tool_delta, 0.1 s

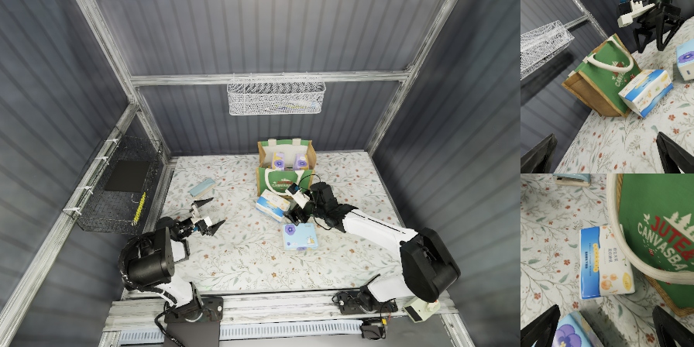R 121 769 441, -59 65 48, 63 -1 78, 90. L -180 730 401, 83 -2 55, 43 65 -63, 90. Camera 903, -1 78 62, 100 1 0

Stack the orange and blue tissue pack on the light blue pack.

R495500503507502496501 L500500500
